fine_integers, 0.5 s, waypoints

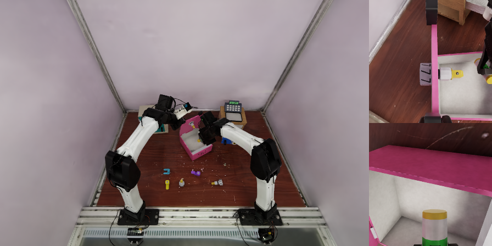R 399 -38 103, 29 28 -91, -81 -44 -39, 20. L 428 80 251, 47 -54 -70, -86 -48 -21, 12. Camera -112 59 873, 64 1 -77, 0 -100 -2
39907,-3752,10318,-23669,13705,-1552,1953,42773,7964,25102,22723,-14700,11017,1165

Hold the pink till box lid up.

42324,-2222,7023,-23517,13639,-1550,0,42775,7965,25102,22707,-14711,11006,0
